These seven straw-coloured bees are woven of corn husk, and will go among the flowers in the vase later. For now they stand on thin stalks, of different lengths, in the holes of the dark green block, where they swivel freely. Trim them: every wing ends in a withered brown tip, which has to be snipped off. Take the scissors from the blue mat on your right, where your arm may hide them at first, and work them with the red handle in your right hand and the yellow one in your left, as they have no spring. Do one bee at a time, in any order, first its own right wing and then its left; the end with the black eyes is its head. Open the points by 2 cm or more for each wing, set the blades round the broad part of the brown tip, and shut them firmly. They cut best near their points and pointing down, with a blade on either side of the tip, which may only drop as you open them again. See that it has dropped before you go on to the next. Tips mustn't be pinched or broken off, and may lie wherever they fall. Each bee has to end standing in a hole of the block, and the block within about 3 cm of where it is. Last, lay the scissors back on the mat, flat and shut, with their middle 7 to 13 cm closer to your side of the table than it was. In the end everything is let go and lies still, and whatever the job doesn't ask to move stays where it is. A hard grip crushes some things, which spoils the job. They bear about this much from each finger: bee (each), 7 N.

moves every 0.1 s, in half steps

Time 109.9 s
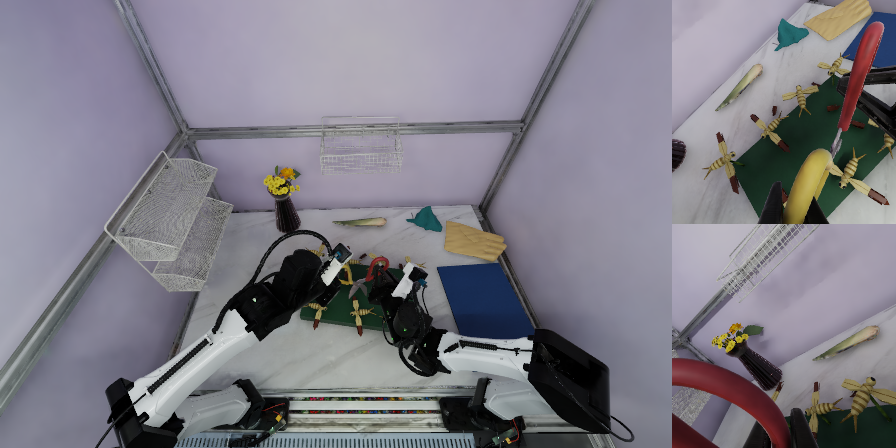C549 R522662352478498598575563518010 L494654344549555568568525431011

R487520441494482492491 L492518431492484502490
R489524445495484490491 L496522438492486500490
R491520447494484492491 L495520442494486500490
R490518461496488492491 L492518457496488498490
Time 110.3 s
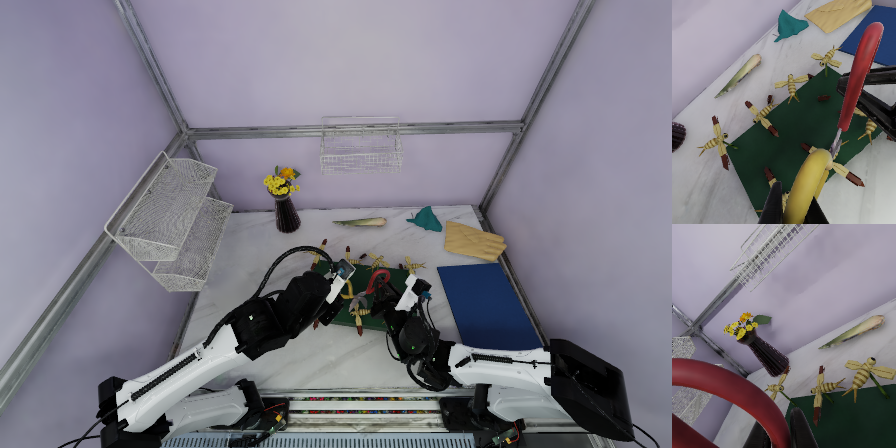C549 R521663343473498596574563522010 L494654334544556570571525434011

R492518469496488492491 L492518465496490498490
R492518473497490490491 L494520470496492500490
R494518474496490492491 L496518472496492500490
R493516476496492492491 L495516476496494500490
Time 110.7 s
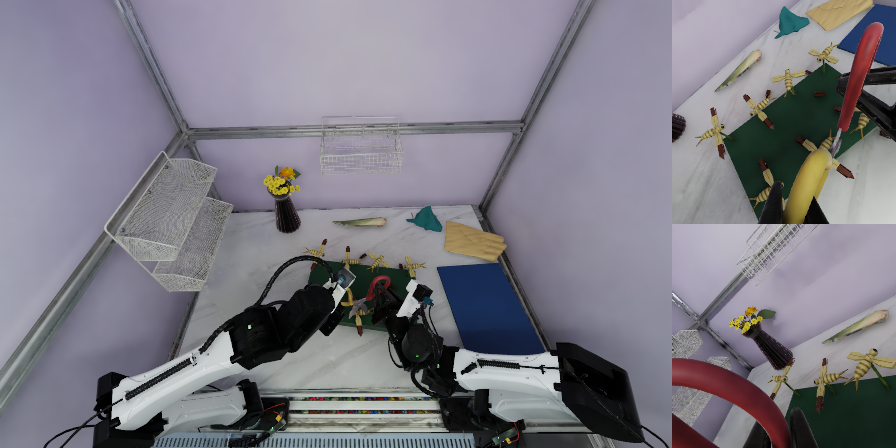C549 R521663339470499595574563524009 L494654329542557571573524437011

R493516480496492492491 L495514478496494500490
R495514482498492492491 L497514482
R497512484498492494491 L497512482
R495510482498492494491 L497510482498496498490
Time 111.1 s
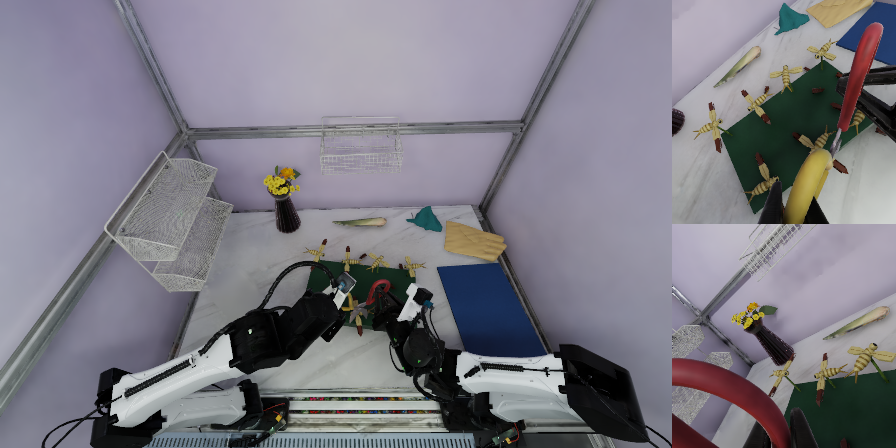C549 R521664337468499595574563525009 L494655326541557571574524438011

R495510484498492494491 L497510482
R495510488498494494491 L495510488
R494512492498494494491 L496510494
R494512494498494494491 L496510496
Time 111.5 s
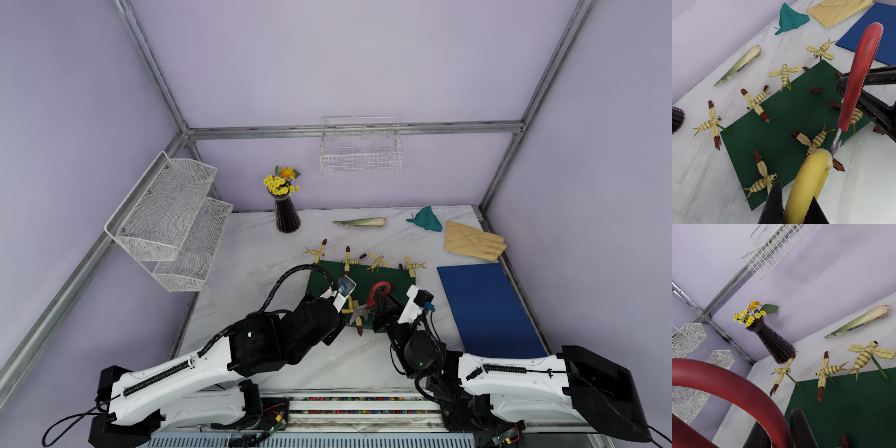C549 R521663336467499595573563526009 L494655325541557571575524438011

R494512494498494494491 L496510496
R494512494498494494491 L496510496
R496510496498496494491 L496510498
R496510496498496494491 L496508498
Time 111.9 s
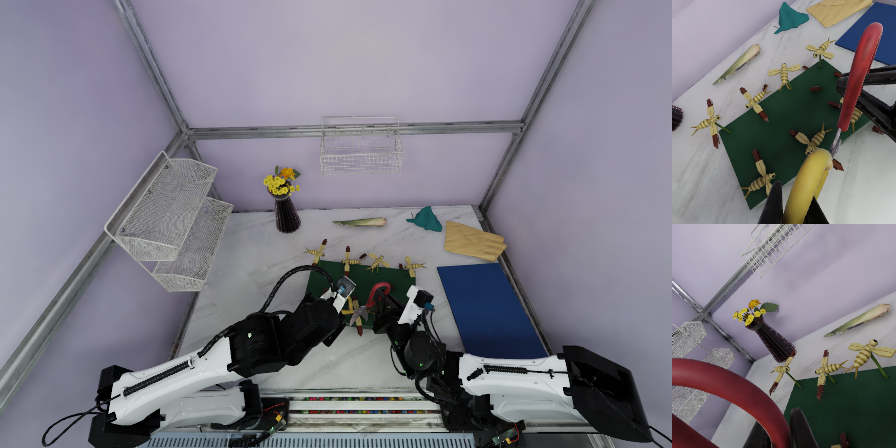C549 R521664336467500594574562526009 L494655324541557571575523438011

R496508498 L498506500
R498506498 L498504500
R498506500
R498504500
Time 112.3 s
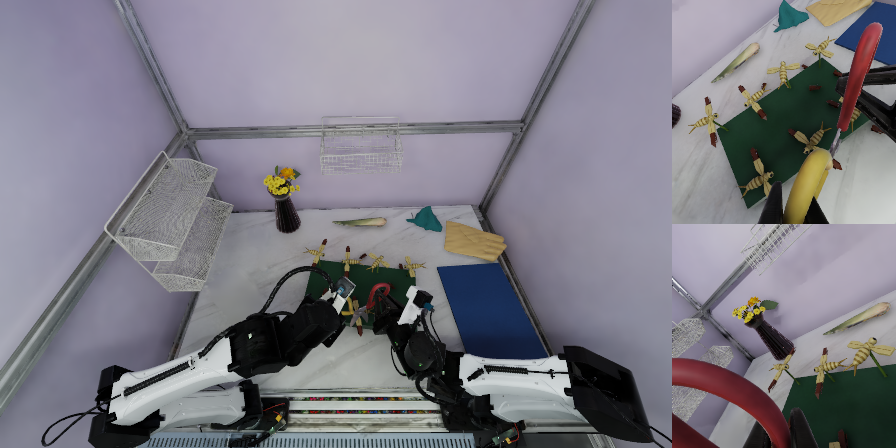C549 R520664335466501594574562526009 L494656324541557571576522438011

hold
hold
R500510498 L500508500
R502516498 L502514498
R504534496 L504534498
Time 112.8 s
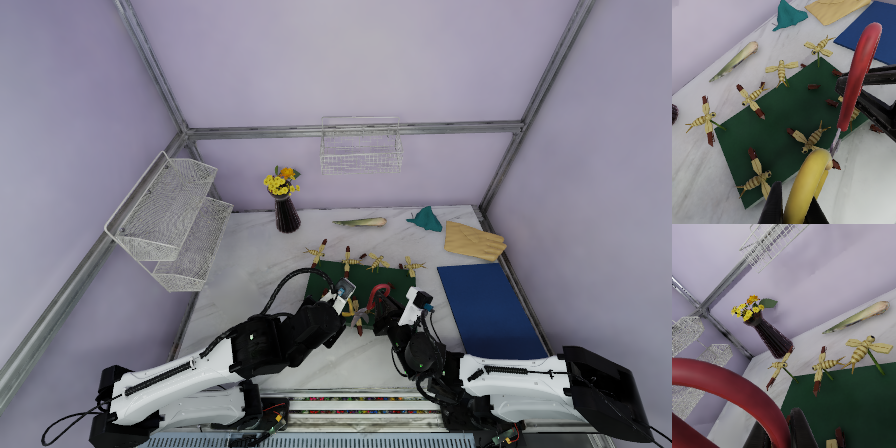C549 R521666335466501594575561526009 L494658324541557571576521438011

R504548496 L504546498
R500554498 L500552498
R500552498 L498550500
R498532500504502502491 L500530502504500508490
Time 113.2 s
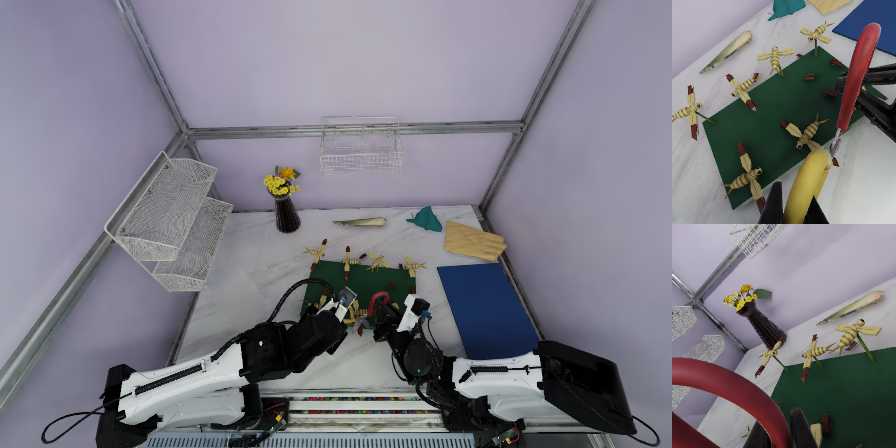C549 R521675334465503594575560527009 L495667323541558570576520438011

R498516500506502498491 L504514504503500512490
R498502500506502494491 L504500506503500514490
R496496498507502490491 L506496506501500514490
R492488498509502484491 L510488507499500522490
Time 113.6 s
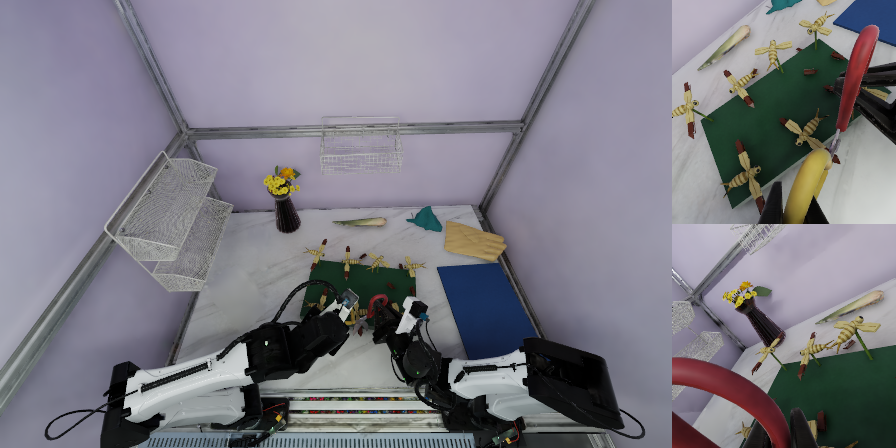C549 R521677334464502593577557528009 L496669323539561569575523438011

R488484497511502479491 L514484509496500528490
R476478491511496483491 L520488507495502526490
R465472486511492489491 L520494503495504520490
R457466480510486497491 L522498499497506512490
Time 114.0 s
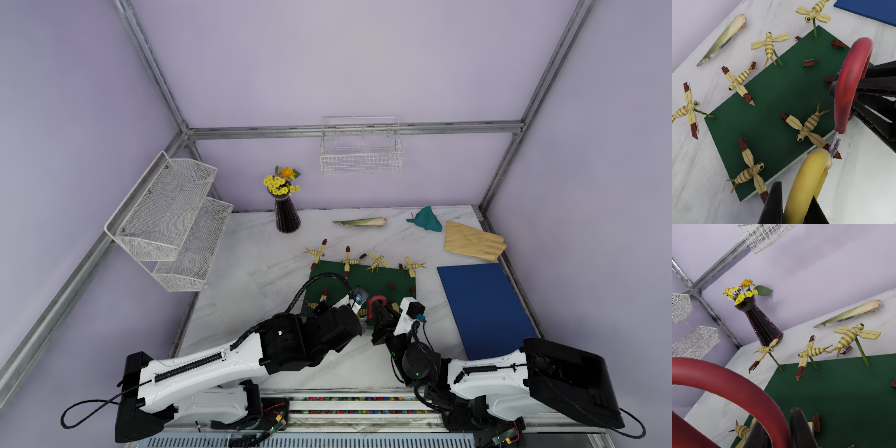C549 R520676334465501594581551530009 L498667324533567567572528436011

R447460475510480499491 L528504496496506508490
R449462477510480499491 L528508498496506506490
R449464479510480497491 L528510500496506504490
R449466479510480497491 L526512499496506504490
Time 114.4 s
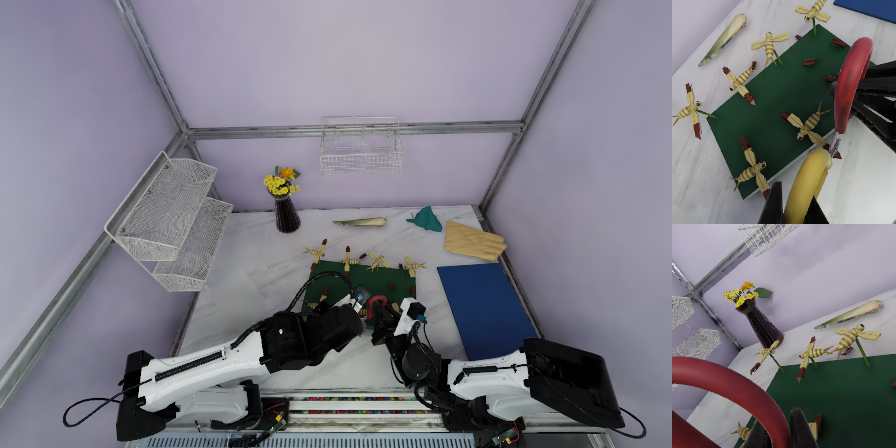C549 R520675333465501594580552529009 L498666324532567567571529436011

R449466479510480497491 L526512499496506504490
R472482492506490496491 L508508500502502498490
R494498506500500498491 L490502503506498494490
R498500506 L488502505506498494490
R504502508495500514491 L482502503511498485490
R511504511490500527491 L478502499513498475490
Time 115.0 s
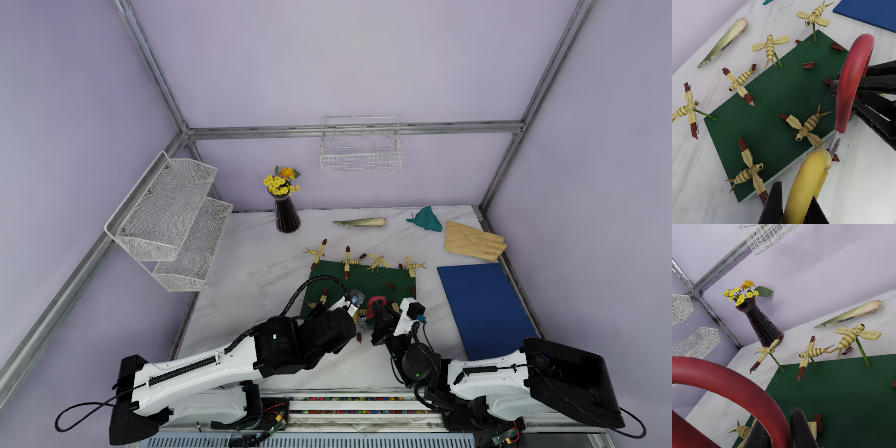C549 R520676333465501594580553529009 L496668323537563568574525437011

R510490509490500527491 L482488499513498479490
R508474506495502520491 L492468504509500488490
R496448508497502512491 L489444509506500498490
R481430509498502508491 L479426511
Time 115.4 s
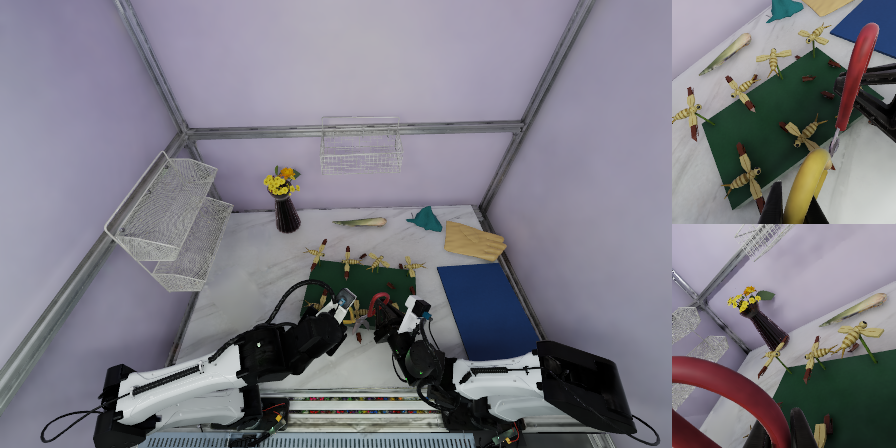C549 R521672334464501593575560528010 L494664323542558570575520438011

R451438515498502506491 L449434515506500502490
R431460518498502506491 L427456518
R421484519496502506491 L419480517
R427498516 L427494516
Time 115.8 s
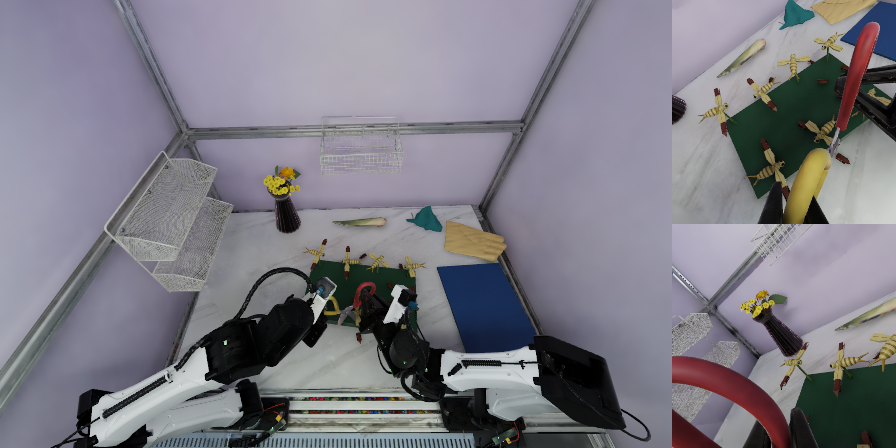C549 R510665337463500593573562529010 L483657325542556571576520439011

R441504513 L441500515
R451504511 L451498513
R459502510500506502491 L459498512
R467502508500506502491 L467496510504502504490
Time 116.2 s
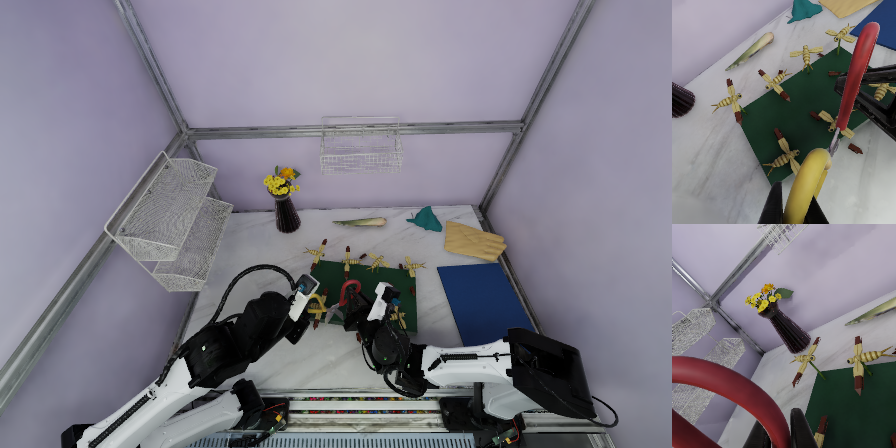C549 R502666338463501593572563528010 L475657326542557571577519439011

R474502506500506502491 L473498508
R480502507500506500491 L479496509
R482502507500506500491 L481496509
R482502507500506500491 L483496509
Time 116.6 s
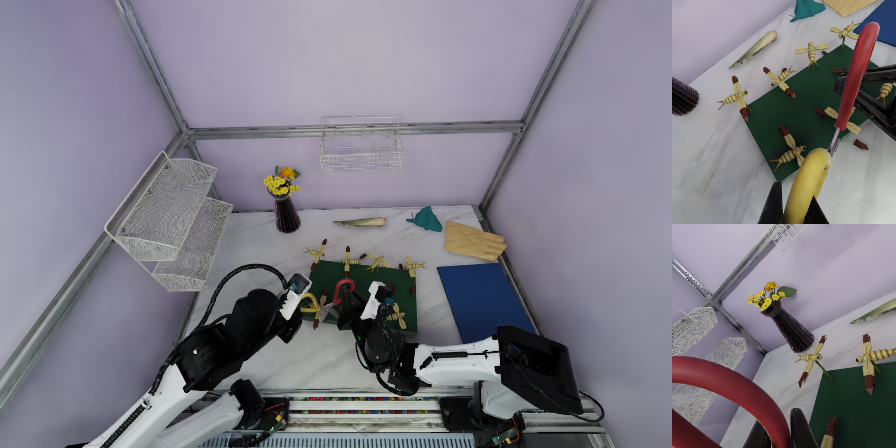C549 R498665339463500593572563529010 L471657327543556571577519439011

R486502505 L488498507
R486502505 L488498507
R488502505 L488496507
R490502505 L492496508
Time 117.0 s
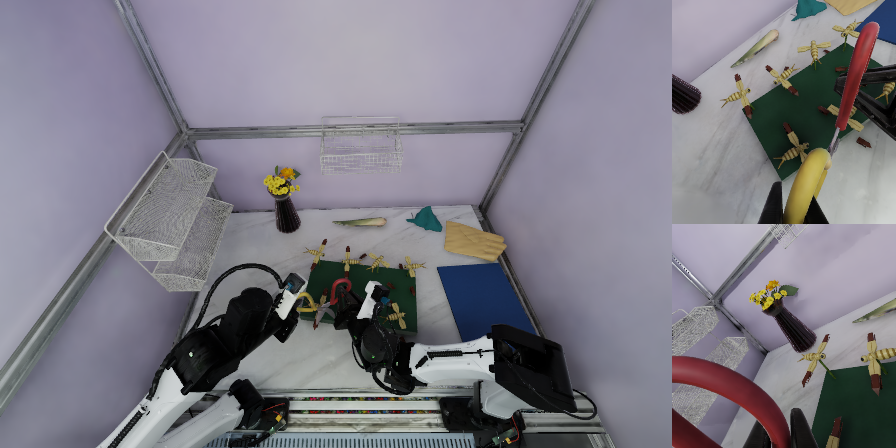C549 R496665339463500593572563529010 L469657327543556571577519439011

R494502504 L496498508
R496504504500506500491 L498498508
R498504504 L498498508
R498502504500506500491 L500498508
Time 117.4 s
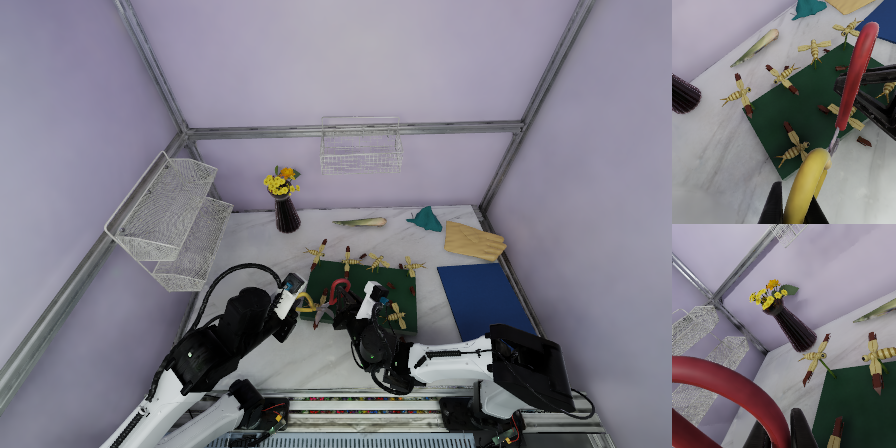C549 R496666339463500593572563529010 L469657327543557570576519438011

R498502504 L500496506
R500500504 L500494506
R502498506 L500492506
R504496506 L502490506506500498490
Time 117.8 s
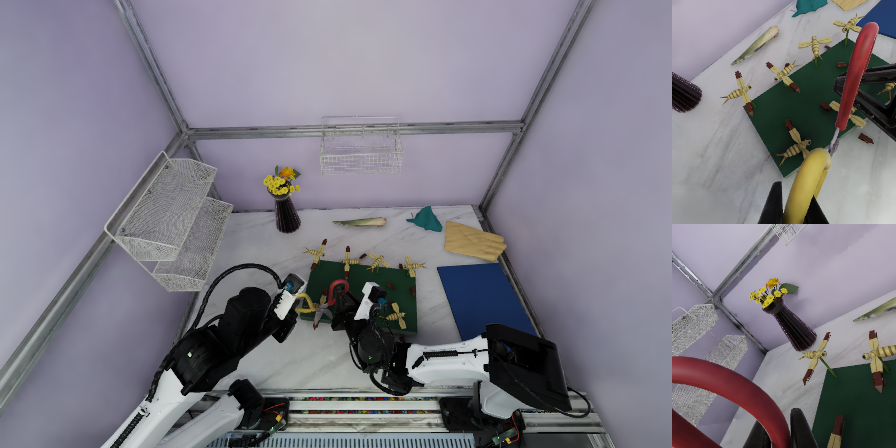C549 R495666339463501593572563528009 L468658327542557570576520438011

R504496506 L502490506506500498490
R506496504 L504490504
R504498504 L504492504
R504500502 L502494504
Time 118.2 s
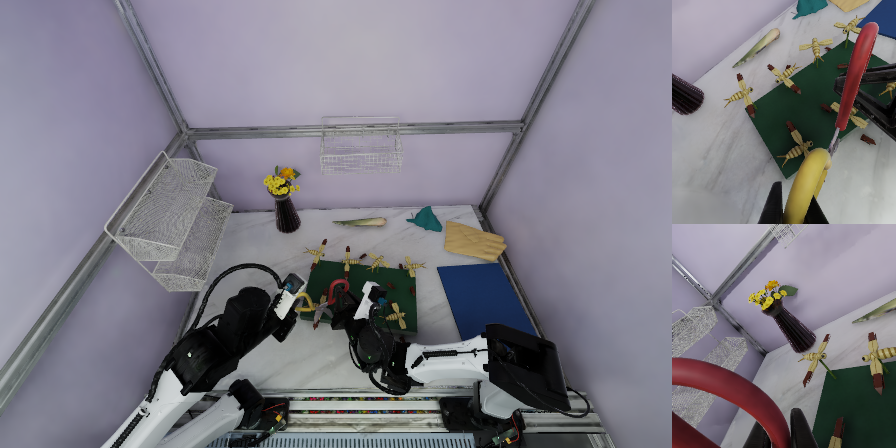C549 R495666339464500593573563528009 L468657327542557571575522438011

R504500502 L500494504
L500494504
L502496502
L502496502
hold
L500498502
L500498502
L500498502
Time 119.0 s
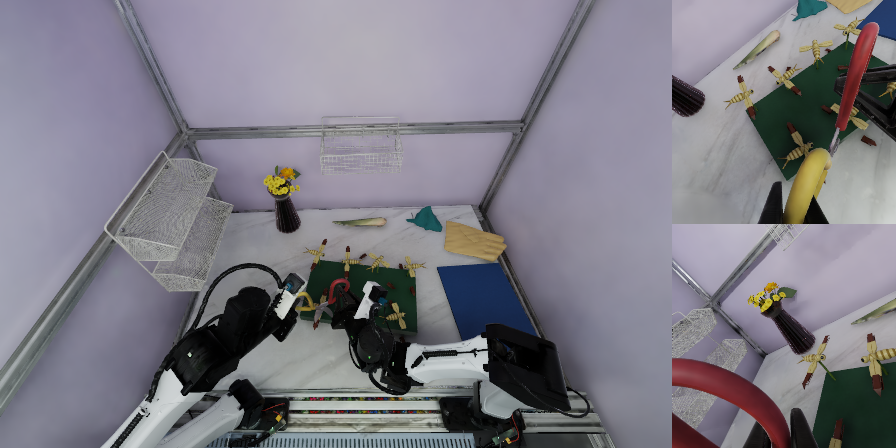C549 R496665339465500594573563527009 L469657328542556571575522438011

hold
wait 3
R494504500 L492502502
R488506499 L488506501
R474516499 L476518501
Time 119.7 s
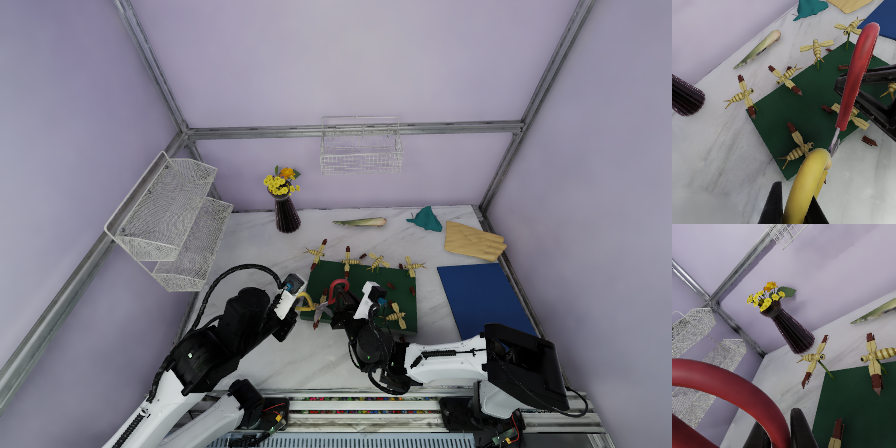C549 R495666339465500594573563527009 L468658328542556571576522438011

R462522500 L464524500
R470518498 L472518498
R480520497500500504491 L482522499
R492524498 L490522497
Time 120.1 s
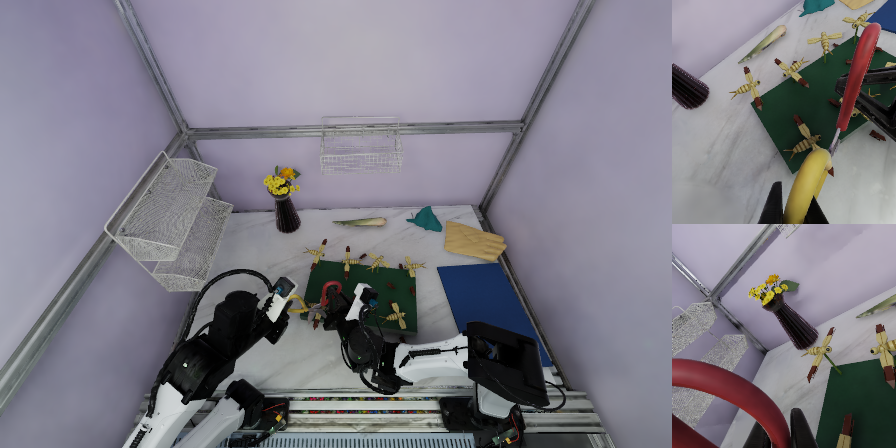C549 R490669340464500593572563527009 L463661328542555572577521440011

R490532497 L492528500
R492528496 L494526498
R494522496 L496518498498506500490
R496518496 L496516498
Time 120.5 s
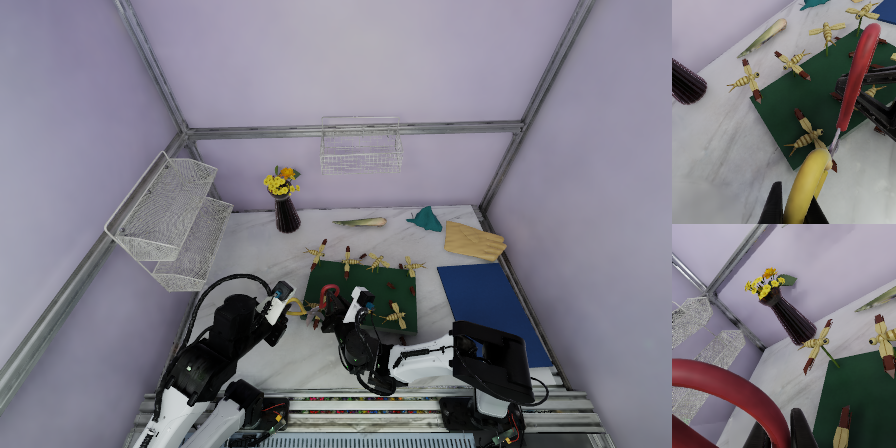C549 R489674340465501594572564527009 L462665328542555572577521440011

R496518496502502498491 L500516498498506502490
R494520494502500494491 L504520496496504504490
R496520494503500490491 L506518496496504506490
R498514494503500490491 L506512496496502506490
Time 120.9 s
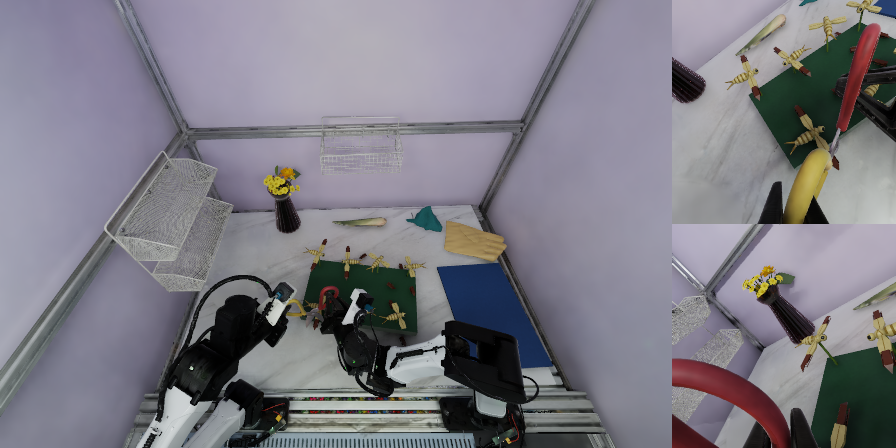C549 R488676340465501594572564527009 L461667328541556572576522439011

R498508494502500492491 L504508498
R500508494502500494491 L502508498
R500508494 L502506498
R500506494 L504506498
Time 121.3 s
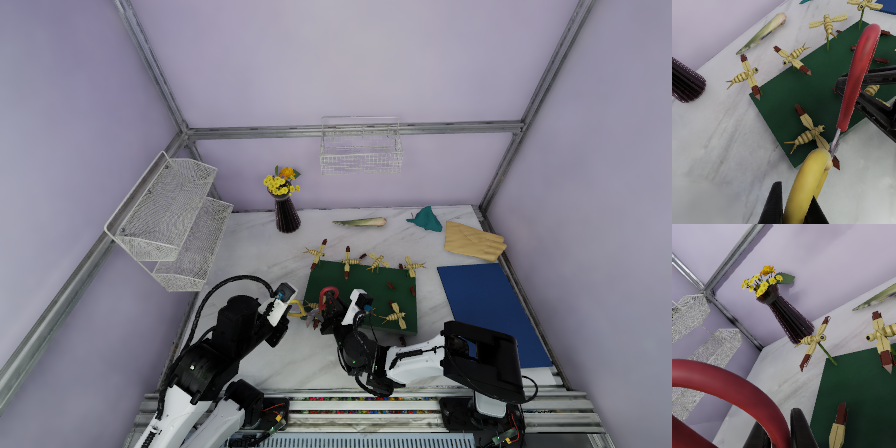C549 R488676340465501594573563527009 L462667328540556572576523439011

R500506496 L504506496
R498506496 L502506496
R498506496 L502504496
R498504496 L502504496
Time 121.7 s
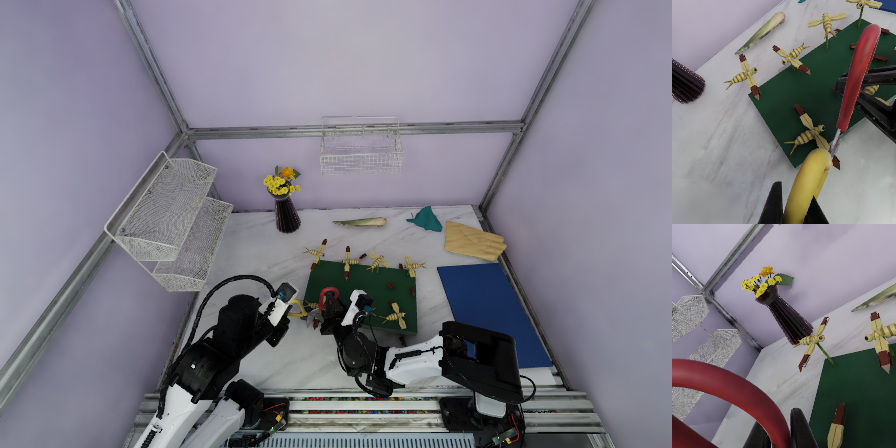C549 R488677340466500594574562526009 L462668328540557572576523439011

R498504496 L502504496
R498504496 L500504496
R498504498 L500502496
R498504498 L500502496
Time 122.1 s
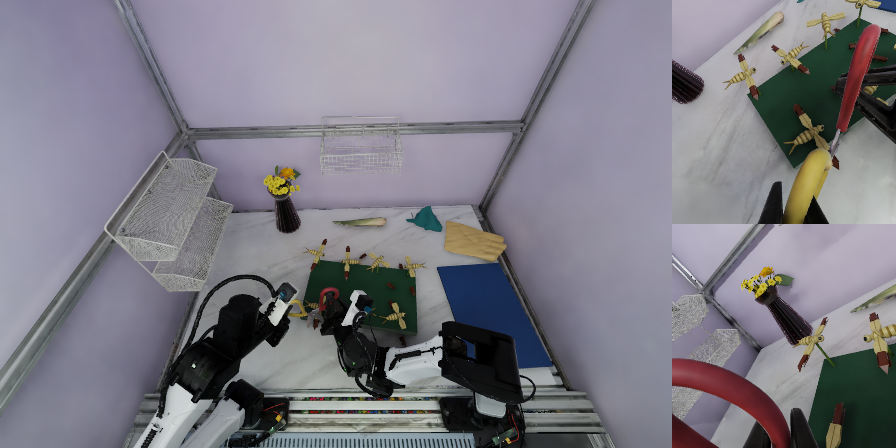C549 R489677340466500594574562526009 L462668328541557571575523438011

R498504498 L500502496
R498504498 L500502496
R496502498
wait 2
R494498498500498494491 L500500498498500504490
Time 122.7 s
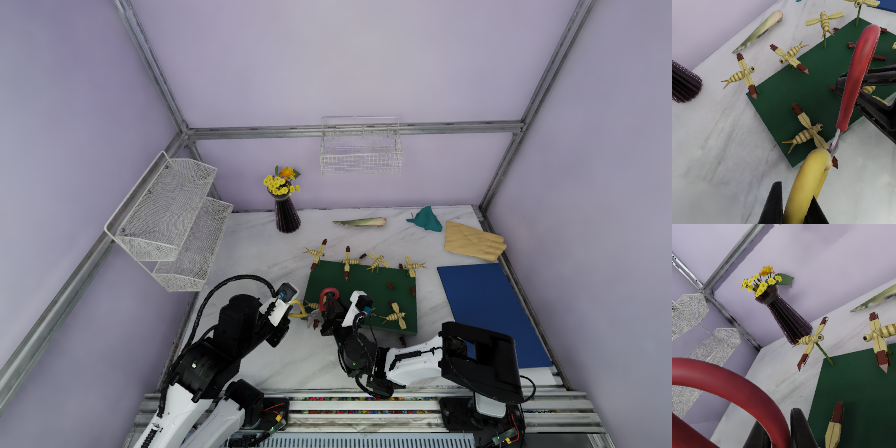C549 R489677339466500594574561527009 L462668328541558571575523438011

R490496497502498492491 L500498498496502508490
R486490497505500484491 L506494500493502516491
R482484497509500476491 L512488505493500524490
R473478488509494480491 L518492503495502522490
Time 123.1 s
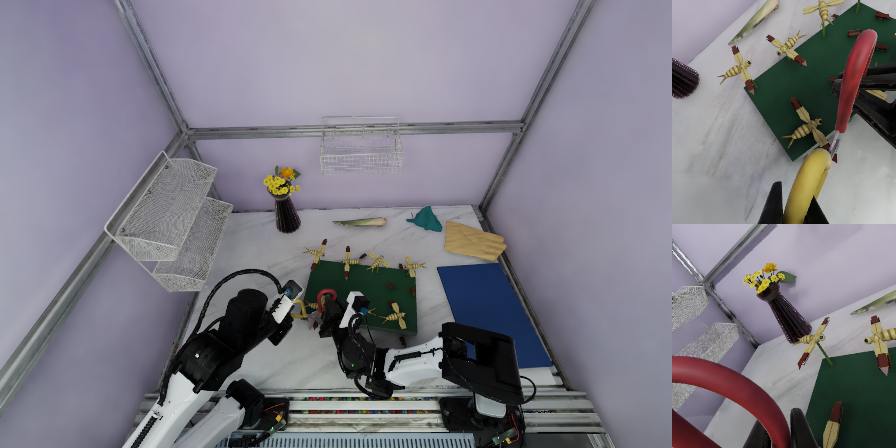C549 R487677338465501594579555529010 L464668328536564567573526436011

R463472480509488486491 L520498501495504516490
R453466473508482496491 L520502497498506508490
R444458465508476498491 L524504495496510504490
R444460467508478498491 L524508497496510502490
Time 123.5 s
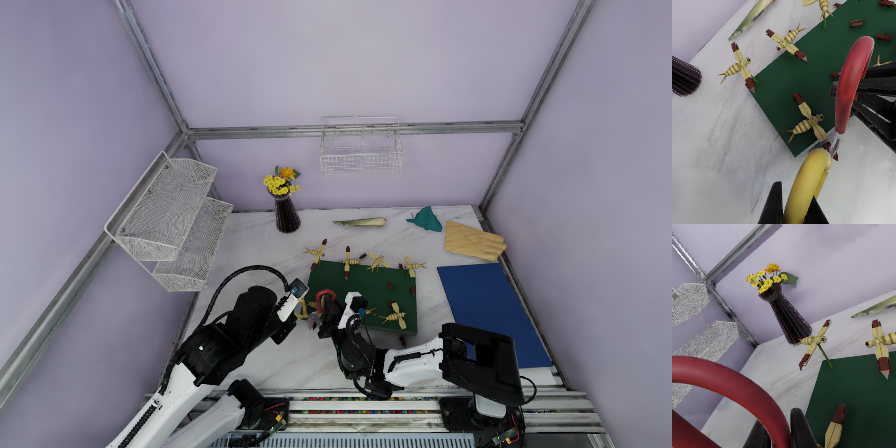C549 R487676338465500594579553529009 L464667328533567567572529437011

R446462467508478496491 L524510499496510502490
R446464467508478496491 L524512499496510500490
R448464469508478496491 L524514499496510500490
R469480484504488498491 L510510501500506496490
R490494501500496498491 L494508502504502492490
